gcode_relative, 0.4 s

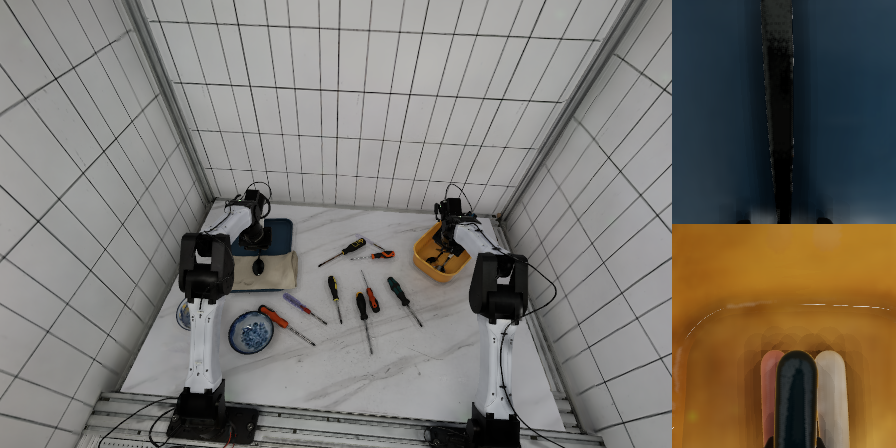R 573 -339 27, 42 -30 -86, -66 -75 -6, 12. L 515 320 17, 22 3 -98, 15 -99 0, 29. Camera -107 21 857, 67 4 -74, 8 -100 2

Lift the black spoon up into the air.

T1 G91 G1 X-0.4 Y-0.8 Z-2.0 A0.0 B0.0 C0.0 S25.5
T2 G91 G1 X0.3 Y1.3 Z0.5 A0.2 B-0.2 C0.0 S0.0
